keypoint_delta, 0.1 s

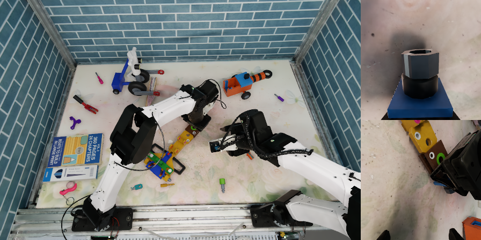R 154 742 365, -45 76 47, -17 -59 79, 61. L 60 808 457, 11 98 14, 77 0 -64, 48. Camera 833, -1 86 51, 100 1 0

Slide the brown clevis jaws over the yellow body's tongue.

R473496489485495485520522494 L500500500489500509511500491
